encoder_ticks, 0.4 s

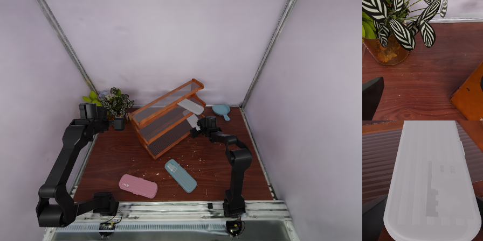R joints 10 115 62 16 -15 -9, 497 -172 57, 72 39 -58, 46 -89 -2, 70. L joints 0 71 76 -46 0 1, 355 306 297, 76 0 -65, -1 -100 -1, 86. Camera -118 -68 878, 63 2 -77, 1 -100 -1
2164,3353,2748,2234,1878,1942,70,2049,2857,2915,1529,2047,2054,86

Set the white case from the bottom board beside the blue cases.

2156,3073,2553,2059,1834,1864,30,2049,2857,2915,1529,2047,2054,86
